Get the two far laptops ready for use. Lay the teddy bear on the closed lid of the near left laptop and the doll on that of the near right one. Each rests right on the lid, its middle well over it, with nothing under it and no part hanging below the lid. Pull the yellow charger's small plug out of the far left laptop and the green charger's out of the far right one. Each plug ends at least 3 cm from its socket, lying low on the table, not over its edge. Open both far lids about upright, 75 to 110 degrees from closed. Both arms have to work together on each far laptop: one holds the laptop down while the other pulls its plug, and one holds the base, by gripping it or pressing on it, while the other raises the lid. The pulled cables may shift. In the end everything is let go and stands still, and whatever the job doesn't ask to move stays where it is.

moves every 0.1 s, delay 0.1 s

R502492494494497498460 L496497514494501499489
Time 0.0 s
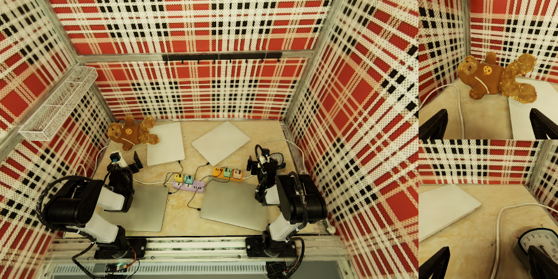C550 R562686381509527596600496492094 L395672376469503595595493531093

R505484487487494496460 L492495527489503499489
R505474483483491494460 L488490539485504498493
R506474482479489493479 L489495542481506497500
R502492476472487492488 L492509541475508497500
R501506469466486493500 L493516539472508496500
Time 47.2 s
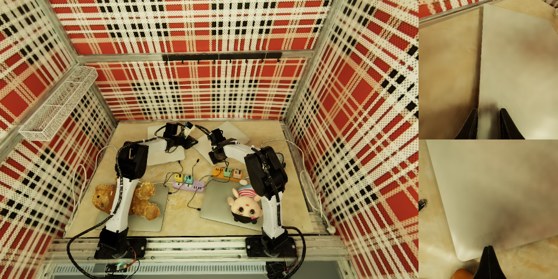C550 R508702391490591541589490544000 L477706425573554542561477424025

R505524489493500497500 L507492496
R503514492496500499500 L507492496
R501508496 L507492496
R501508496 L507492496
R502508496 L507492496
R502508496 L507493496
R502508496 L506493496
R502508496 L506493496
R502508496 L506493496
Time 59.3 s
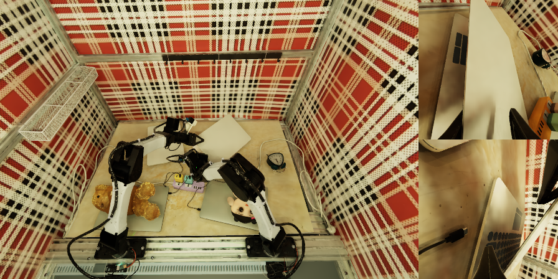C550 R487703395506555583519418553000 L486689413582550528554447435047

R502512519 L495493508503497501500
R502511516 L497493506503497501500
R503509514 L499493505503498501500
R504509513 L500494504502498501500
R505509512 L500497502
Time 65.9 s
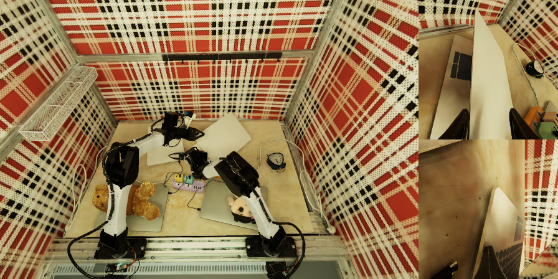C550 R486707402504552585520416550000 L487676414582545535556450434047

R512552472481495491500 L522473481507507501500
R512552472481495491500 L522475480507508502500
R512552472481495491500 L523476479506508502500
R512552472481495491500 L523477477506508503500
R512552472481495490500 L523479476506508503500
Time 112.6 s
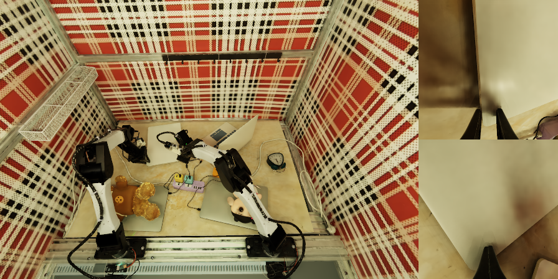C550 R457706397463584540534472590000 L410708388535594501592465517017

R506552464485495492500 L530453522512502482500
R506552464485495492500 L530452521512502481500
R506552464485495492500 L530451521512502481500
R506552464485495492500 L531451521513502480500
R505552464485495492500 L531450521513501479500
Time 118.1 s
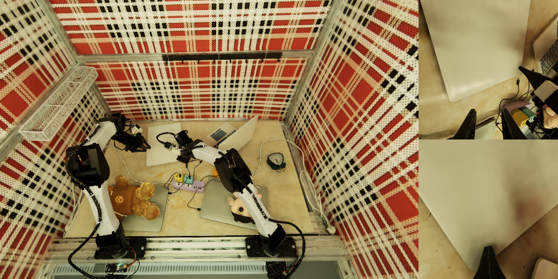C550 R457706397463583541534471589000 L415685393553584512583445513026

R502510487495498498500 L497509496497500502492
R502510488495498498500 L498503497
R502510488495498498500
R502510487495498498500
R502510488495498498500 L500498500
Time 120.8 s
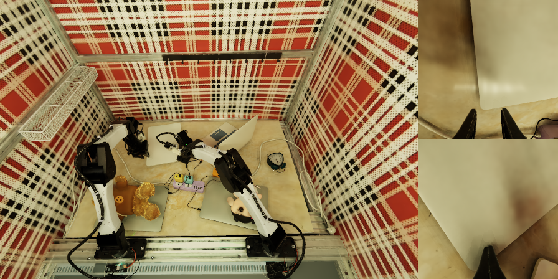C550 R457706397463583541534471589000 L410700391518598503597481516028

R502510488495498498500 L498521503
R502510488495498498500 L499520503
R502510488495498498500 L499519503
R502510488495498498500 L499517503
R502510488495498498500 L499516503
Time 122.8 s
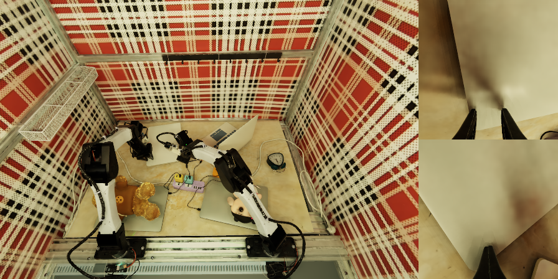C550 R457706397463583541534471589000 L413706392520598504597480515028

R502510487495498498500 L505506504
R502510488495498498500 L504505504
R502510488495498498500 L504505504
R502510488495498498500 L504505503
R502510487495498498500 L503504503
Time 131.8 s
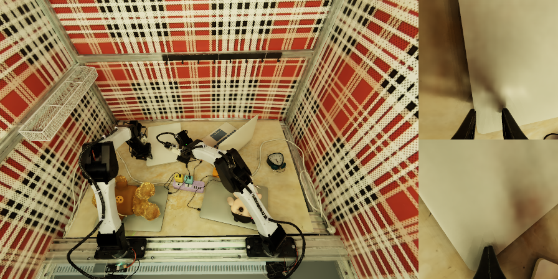C550 R457706397463583541534471589000 L412707393520598504597480516032

R502510488495498498500 L479505494498499504500
R502510488495498498500 L480507494498499504500
R502510488495498498500 L481509494498499504500
R502510488495498498500 L483510494498498504500
R502510488495498498500 L484511494498498504500
R502510487495498498500 L485512494498498504495
R502510488495498498500 L487512495498498504495
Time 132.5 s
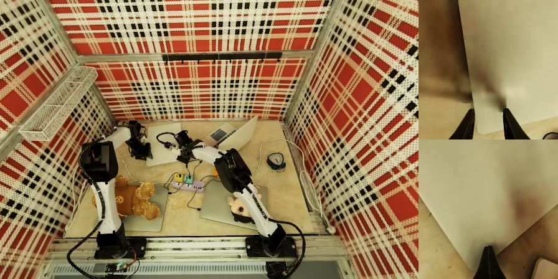C550 R457706397463583541534471589000 L411707393520598504597479515031

R502510488495498498500 L488512495498498504500
R502510488495498498500 L489511495498499504500
R502510487495498498500 L488511495498499504500
R502510488495498498500 L487511495498498504500
R502510488495498498500 L487511495498498504500
R502510488495498498500 L487511495498498504500
R502510488495498498500 L487511495498498504500
R502510488495498498500 L487511495498498504500
R502510488495498498500 L487511495498498504500
R502510488495498498500 L487511495498498504500
R502510488495498498500 L487511495498498504500
R502510488495498498500 L487511495498498504500
R502510488495498498500 L487511495498498504500
R502510487495498498500 L487511495498498504500
R502510488495498498500 L487511495498498504500
R502510488495498498500 L488504495498498504500
R502510488495498498500 L489498496498498504500
R502510488495498498500 L489493496498498504500
R502510488495498498500 L490489496498498504500
R502510488495498498500 L490489497499498504500
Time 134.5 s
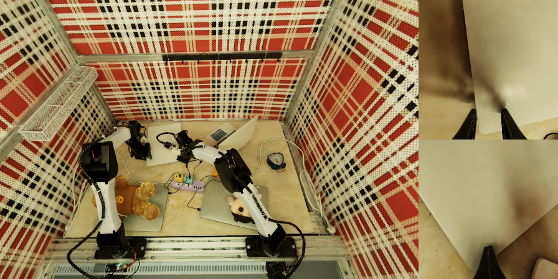C550 R457706397463583541534471589000 L411707393520598503597480516028

R502510488495498498500 L491487497499499504500
R502510488495498498500 L491488497500499504500
R502510488495498498500 L491489497500499504500
R502510487495498498500 L490490497500499504500
R502510488495498498500 L490490497500499504500
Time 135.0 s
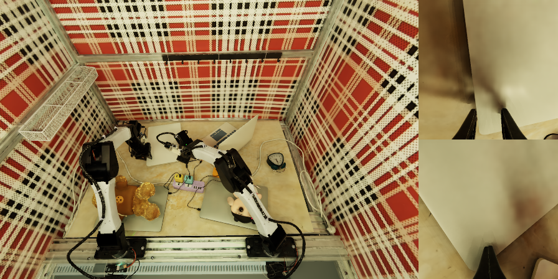C550 R457706397463583541534471589000 L411707393519598503597480516028

R503510488495498498500 L491490497500499503500
R502510488495498498500 L492490497
R502510488495498498500 L492490498
R502510488495498498500 L493490499
R502510487495498498500 L495490500
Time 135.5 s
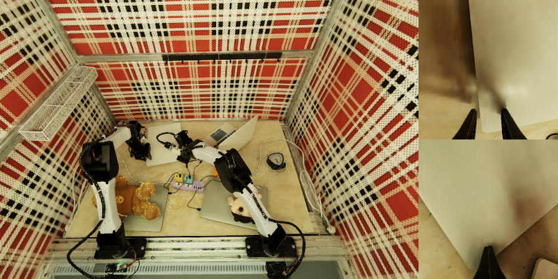C550 R457706397463583541534471589000 L410707392518598501597482517028

R502510488495498498500 L497490502
R502510488495498498500 L498490503
R502510488495498498500 L499491503
R502510488495498498500 L499493503
R502510488495498498500 L499497501
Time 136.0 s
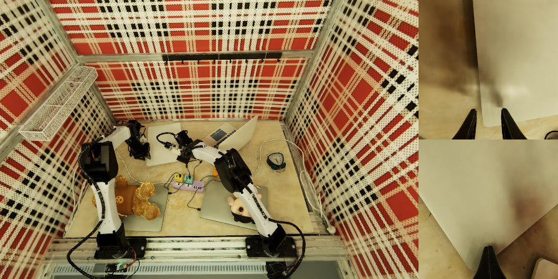C550 R457706397463583541534471589000 L409705392517599502597483516028

R502510487495498498500
R502510488495498498500 L499502500
R502510488495498498500 L499502500
R502510488495498498500 L499502500
R502510488495498498500 L499502500
R502510488495498498500 L500502500
R502510488495498498500 L500502500
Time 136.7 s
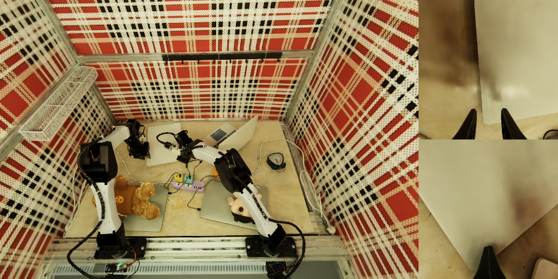C550 R457706397463583541534471589000 L409704392517599503597483517028

R502510488495498498500 L500502500
R502510488495498498500
R502510487495498498500
R502510488495498498500 L499505500500499500495
R502510488495498498500 L498508500500499500495
R502510488495498498500 L498511500
R502510488495498498500 L499513498
R502510488495498498500 L499514497
R502510488495498498500 L500514496
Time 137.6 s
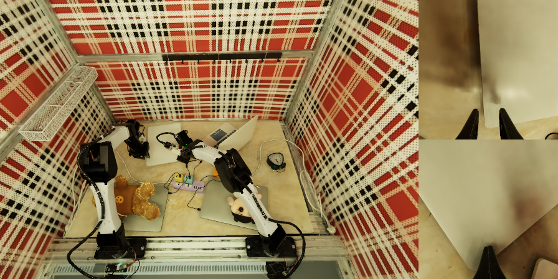C550 R457706397463583541534471589000 L409705393516599504597483517023

R502510488495498498500 L500513497
R502510488495498498500 L500513496
R502510488495498498500 L501512496
R502510488495498498500 L501512495497500500500
R502510488495498498500 L504512494496500500500
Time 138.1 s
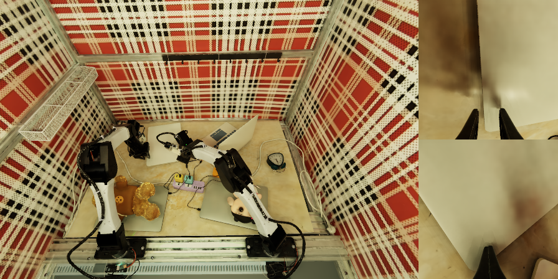C550 R457706397463583541534471589000 L409706393516599505597483517023

R502510488495498498500 L507512495496500500500
R502510488495498498500 L510511496496500499500
R502510488495498498500 L512511496497500499500
R502510488495498498500 L514511497497500498500
R502510488495498498500 L517510498497501497500
R502510488495498498500 L515510498497501497500
R502510487495498498500 L516510498498501496500
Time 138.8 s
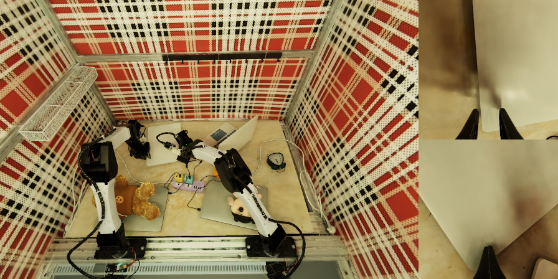C550 R457706397463583541534471589000 L410706393517598505597483517023

R502510488495498498500 L516509499498501496500
R502510488495498498500 L517509499498501495500
R502510488495498498500 L516509499498501495500
R502510487495498498500 L515509500499501496500
R502510488495498498500 L511509500498501497500
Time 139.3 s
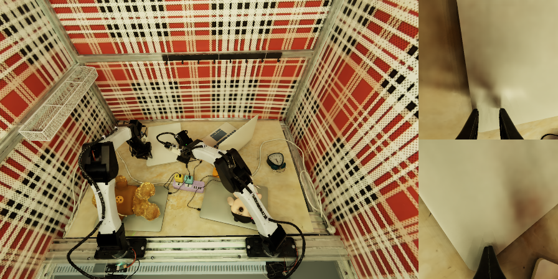C550 R457706397463583541534471589000 L412706394519598505597481516023

R502510488495498498500 L507509499498500499500
R502510488495498498500 L507509498
R502510488495498498500 L507509499
R502510488495498498500 L507509498
R502510488495498498500 L507509499
R502510488495498498500 L507509499
R502510488495498498500 L507509499
R502510487495498498500 L507509499
R503510488495498498500 L505508499
R502510488495498498500 L503505499
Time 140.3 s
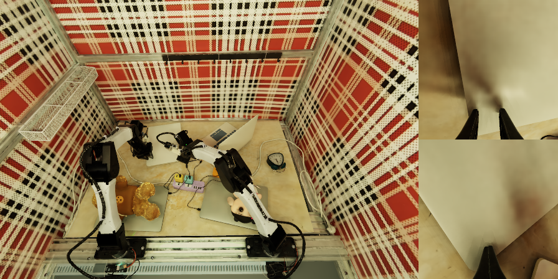C550 R457706397463583541534471589000 L413707394519598505597480517023

R502510488495498498500 L503505499
R502510487495498498500 L503505498
R502510488495498498500 L503505498
R502510488495498498500 L503505498
R502510487495498498500 L503504497
R502510488495498498500 L503504497
R503510488495498498500 L503504498
R502510488495498498500 L502504498
R502510488495498498500 L502504498
R502510488495498498500 L498497498498500501500
R502510487495498498500 L494489499498499504500
R502510488495498498500 L487488498498499504500
R502510488495498498500 L482486498499499503500
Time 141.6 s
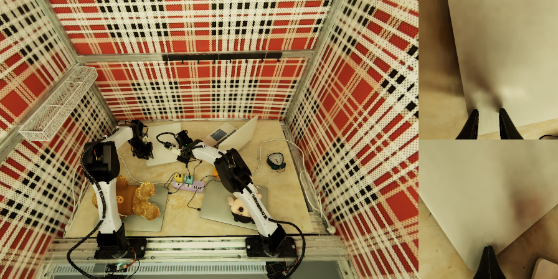C550 R457706397463583541534471589000 L413707394519598503597481517023

R502510488495498498500 L477486496500499503500
R502510488495498498500 L476487497501500503500
R502510488495498498500 L475488498501500503500
R502510488495498498500 L475488498502499503500
R502510488495498498500 L480490498502499503500
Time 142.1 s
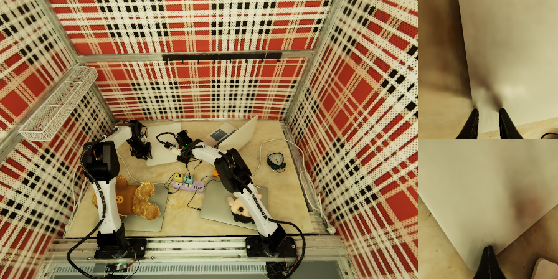C550 R457706397463583541534471589000 L411707393519598501597481517023

R502510488495498498500 L485492499502500503500
R502510487495498498500 L488494499502500503500
R502510488495498498500 L490495499502500503500
R502510488495498498500 L490495499502500503500
R502510488495498498500 L490493500502499503500
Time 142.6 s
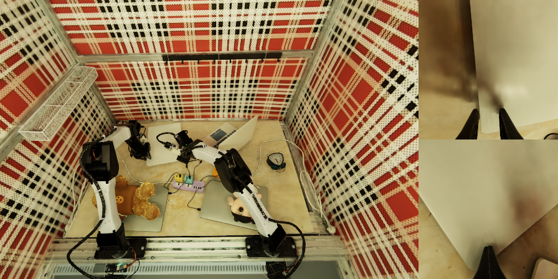C550 R457706397463583541534471589000 L410707393519598501597481517023

R502510488495498498500 L489492500502499503500
R502510488495498498500 L489492500502499503500
R502510488495498498500 L489492500501499503500
R502510488495498498500 L489492499501499503500
R502510487495498498500 L490492499501500503500
R502510488495498498500 L491492499
R502510488495498498500 L493492499
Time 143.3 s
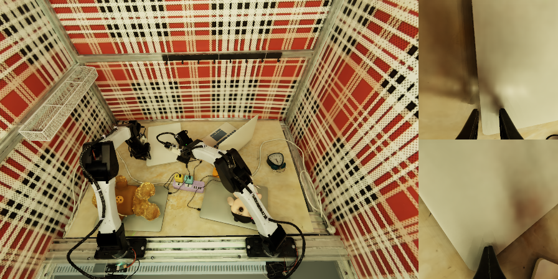C550 R457706397463583541534471589000 L409708393518598502597482517023

R502510488495498498500 L495492500
R502510488495498498500 L498492500
R502510488495498498500 L500492501
R502510488495498498500 L500492502
R502510488495498498500 L500494502
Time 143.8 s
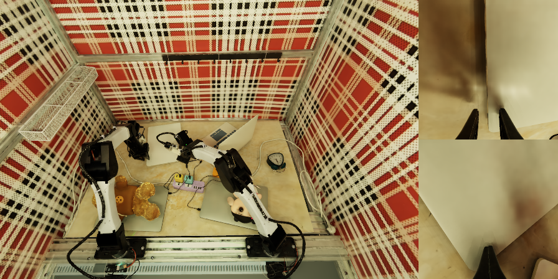C550 R457706397463583541534471589000 L408707392517599501597483517023

R502510488495498498500 L501496502
R502510488495498498500
R502510488495498498500
R502510488495498498500
R502510488495498498500 L501503501
R502510488495498498500 L501506501
R502510487495498498500 L501508501
R502510488495498498500 L502511502
R502510488495498498500 L502513501
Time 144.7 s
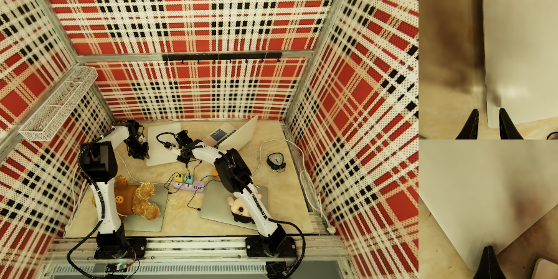C550 R457706397463583541534471589000 L408706393517599502597483517023

R502510488495498498500 L502513500
R502510488495498498500 L502513499
R502510488495498498500 L502512499
R502510488495498498500 L502511499
R502510488495498498500 L502511498
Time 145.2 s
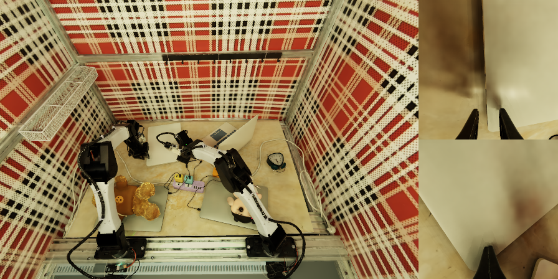C550 R457706397463583541534471589000 L408706393517599504597483517023

R502510488495498498500 L502511498
R502510488495498498500 L503510498
R502510488495498498500 L502508499
R502510488495498498500 L501506500
R502510488495498498500 L500506499
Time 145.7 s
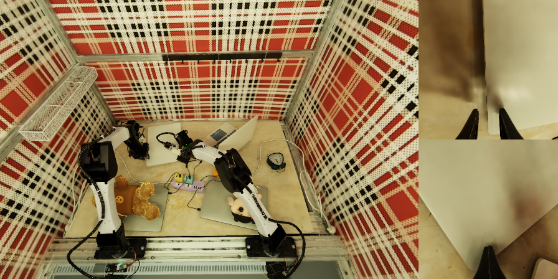C550 R457706397463583541534471589000 L408707393517599504597483517023

R502510488495498498500 L501506498
R502510488495498498500 L501504499
R502510488495498498500 L500504499
R502510488495498498500 L500504499
R502510488495498498500 L500504499
R502510488495498498500 L500504499
R502510488495498498500 L500504499
R502510488495498498500 L500503499
R502510488495498498500 L500503499
R502510488495498498500 L500503499
R502510488495498498500 L500503499
R502510488495498498500 L501503500499500500495
R502510488495498498500 L502503501499500500495
R502510488495498498500 L505503501
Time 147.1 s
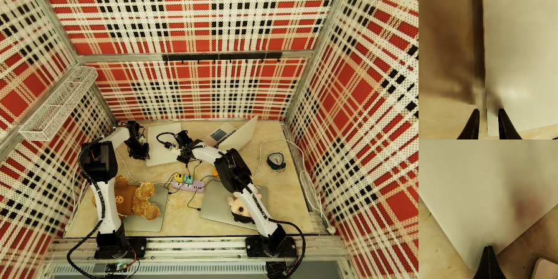C550 R457706397463583541534471589000 L408708393517598503597482517020

R502510488495498498500 L507503501
R502510487495498498500 L511503501499500500500
R502510488495498498500 L514503502
R502510488495498498500 L517503502500502498500
R502510488495498498500 L519503502500503497500
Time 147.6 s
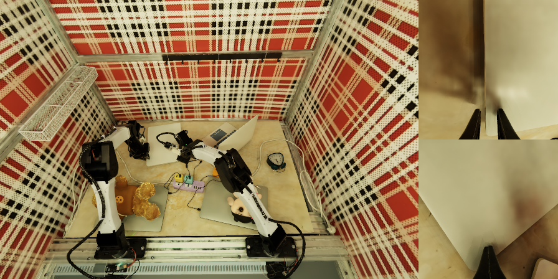C550 R457706397463583541534471589000 L408708393516599502597483520019

R502510488495498498500 L519503502501503497500
R502510488495498498500 L521502503501504496500
R502510488495498498500 L523502502501504495500
R502510488495498498500 L523502503501504494500
R502510488495498498500 L522502502501504494500
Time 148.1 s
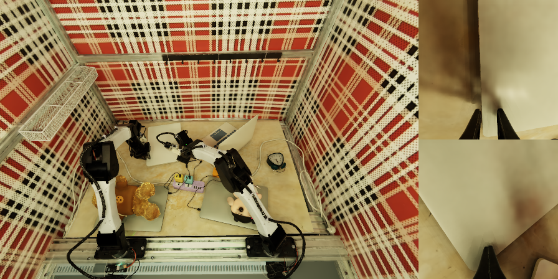C550 R457706397463583541534471589000 L409708394516599503597483519019

R502510488495498498500 L520502502501503495500
R502510488495498498500 L518502501501503496500
R502510488495498498500 L518502502501503496500
R502510488495498498500 L518502502501503496500
R502510488495498498500 L518502502501503496500
R502510488495498498500 L518502501501503496500
R502510488495498498500 L518501501501503496500
R502510488495498498500 L518501502501503496500
R502510488495498498500 L518502501501503496500
R502510488495498498500 L518501502501503496500
R502510488495498498500 L518502501501503496500
R502510488495498498500 L518501502501503496500
R502510488495498498500 L518502502501503496500
R502510488495498498500 L518502501501503496500
R502510488495498498500 L518502501501503496500
R505523481492497496500 L525500504501505493500
R507536475488497493500 L531498507502506490500
R507544469486496492500 L538496509503507488500
R507553464483495491500 L545494510505507486500
R505553462483494492500 L549492512506507485508
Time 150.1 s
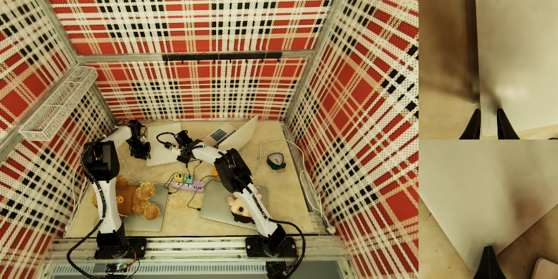C550 R457706397463583541534471589000 L409707394517599502597483519019

R503553461483494492500 L552490513507508484508
R503553461483494492500 L553487514508508484512
R504553461483494492500 L553485515508507484508
R504553461484494492500 L552482516509507484500
R504553461484494493500 L550479517509507484500
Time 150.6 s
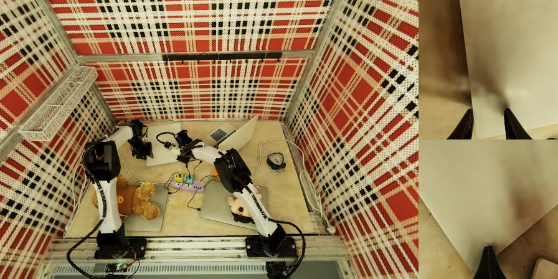C550 R457706397463584541534471590000 L411708394517598502597483519035

R504553461484494493500 L550477517509507484500
R504553462484494493500 L550475517509507484500
R503551462484494493500 L550473516510507484500
R503551462484494493500 L550471516510507484500
R504553462484494493500 L551470516510507484500
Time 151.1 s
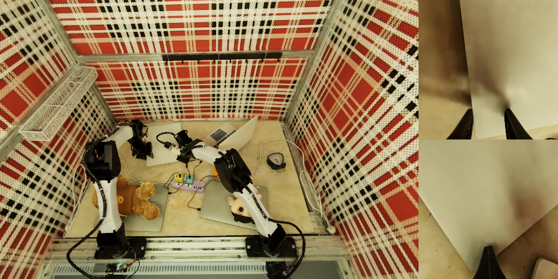C550 R457706397463584541534471590000 L411708394517598501597483519035

R504553461484494493500 L551468516510507484500
R504553461484494493500 L551465516510507484500
R503552462484494493500 L552463515510507484500
R503551462484494493500 L553460515510508484500
R503552462484494493500 L553459515510508485500
R504553461484494493500 L554457515510507486500
R504553461484494492500 L554458515510507487500
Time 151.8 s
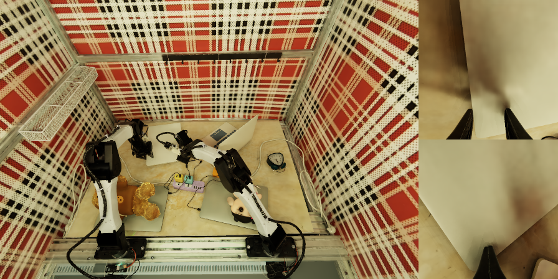C550 R457706397463584541534471590000 L412706394516599500597484519036

R504552461484494493500 L555458515510507487500
R503552461484494493500 L555458515510507487500
R503552461484494493500 L555459515509507487500
R503551461484494493500 L555460515509507487500
R503551461483494493500 L555461515509507487500
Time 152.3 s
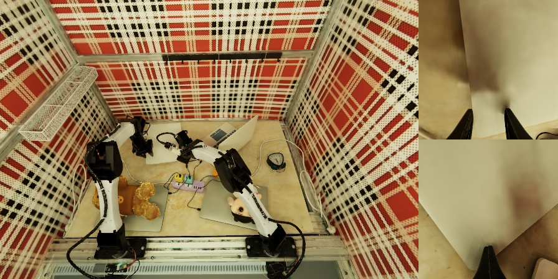C550 R457707397464584541534471589000 L412702394511599499598490519036

R502551461483494493500 L555463515510507488500
R502551461483494493500 L555464515510507488500
R502550461483494493500 L555465515510507488500
R502550461484494494500 L555466515510507488500
R502550461484494494500 L556466515510507488500
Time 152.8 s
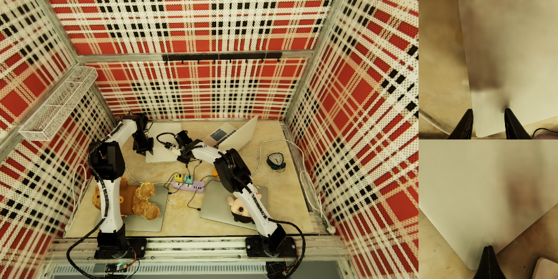C550 R457707398464584541534471589000 L413699395505600497598496519036

R502550461484493494500 L556467515510507488500
R501549461484493494500 L556467515510507488500
R501549461484494494500 L556467515510507487500
R501550461484493494500 L557468515510507487500
R501550461484493494500 L557468515510506487500
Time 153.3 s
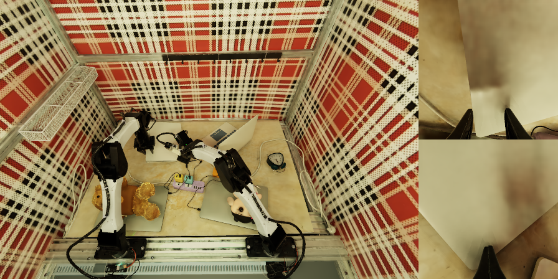C550 R458707398464584541534471589000 L414695395499600495598502519036

R501550461484493494500 L558469515510506488500
R501550461484493494500 L558470515510507488500
R501551461484493494500 L558471515510507488500
R501551461484493494500 L555473514510506487500
R501551461484493494500 L552475514510506487500
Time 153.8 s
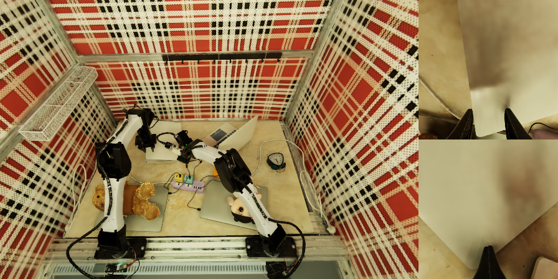C550 R458707398464584541534471589000 L415692395492599494598509519036

R500544465485494495500 L545478512509506488500
R500537469487495496500 L539480511509505489500
R499531473489495497500 L533483510508505489500
R499527476490495497500 L528484509508504490500
R499523478492496498500 L524485508508504491500
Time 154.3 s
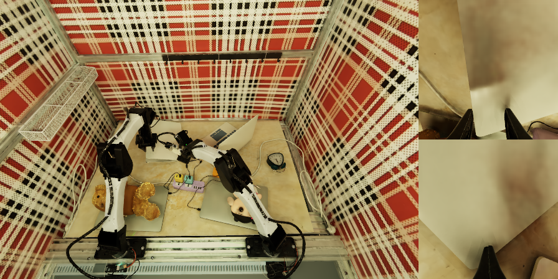C550 R458707398464584541534471589000 L416690395490599493598511518036

R499521479492496498500 L523486508507504491500
R499519480493496499500 L520486507507503491500
R499516482493496499500 L519484507507503491500
R498514483494496499500 L516485506507503491500
R498513484494497499500 L514484506507503492500
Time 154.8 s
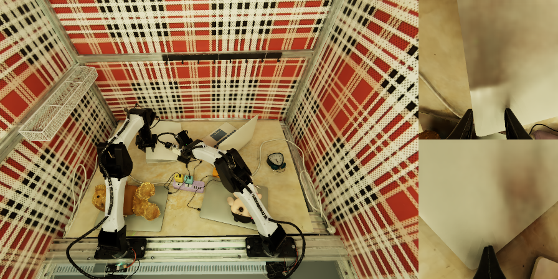C550 R458706398464583542534470589000 L415692395490599492598512519036

R498510486494497499500 L513483506507502492500
R499509487495497499500 L513480506507502492500
R499510487495497499500 L514479506507503493500
R501511488495498498500 L509478502506503495500
R502510488495498498500 L507478501506503497500
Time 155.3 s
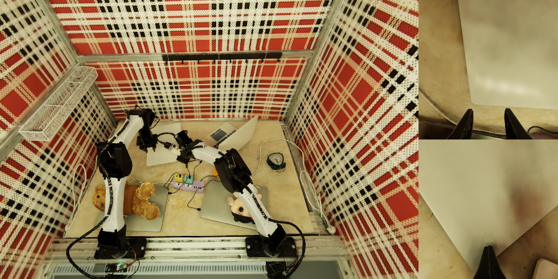C550 R457706397463583541534471590000 L417694397495600495598506519036

R502510488495498498500 L506478500505502497500
R502511488495498498500 L505476501506502498500
R502510488495498498500 L505474501506502498500
R502510488495498498500 L504474501506502498500
R502511488495498498500 L503478501505502499500
